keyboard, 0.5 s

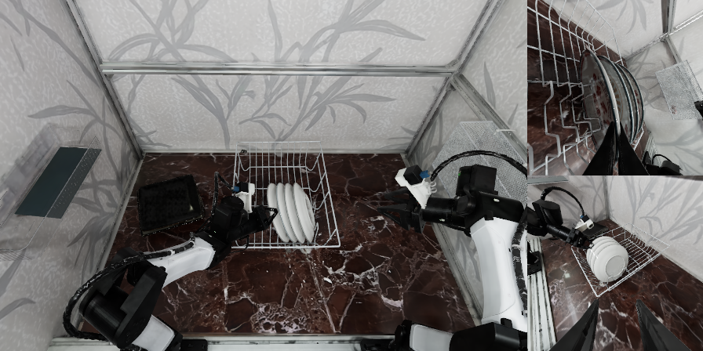R 313 587 402, -72 49 49, 57 1 82, 47. L 36 721 461, 74 34 58, 56 -79 -25, 4. Camera 882, 1 77 64, 100 -1 0

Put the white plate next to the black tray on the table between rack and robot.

R> x1 L> a12 r42 w3 l2 x4
